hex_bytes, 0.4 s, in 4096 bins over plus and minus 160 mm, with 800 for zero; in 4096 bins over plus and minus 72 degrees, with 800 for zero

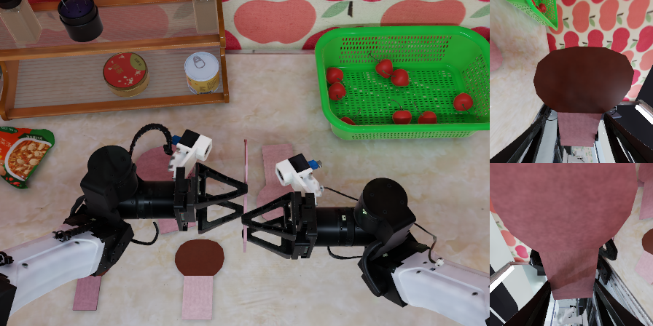R 8 632 236, -100 1 0, 1 100 -1, 58. L -14 636 281, 100 5 2, 5 -100 -2, 82. Camera 848, 0 88 48, 100 0 0

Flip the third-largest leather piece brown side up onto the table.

7FC7FE8077FF8028047EF8008077FB7FB8008077C6
